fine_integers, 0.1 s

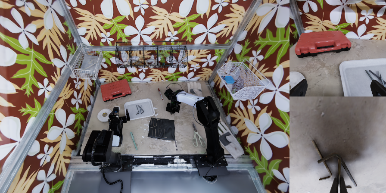R 369 -120 13, -2 -2 -100, -37 -93 2, 2. L 345 290 125, 98 1 -18, 2 -100 3, 94. Camera -118 114 892, 61 -1 -79, -5 -100 -2
36943,-12036,1296,30666,-5886,-189,185,34482,28957,12505,24041,531,20072,9360

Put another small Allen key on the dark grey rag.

36906,-11865,4436,31053,-5930,388,0,34490,28949,12526,24039,511,20084,9360
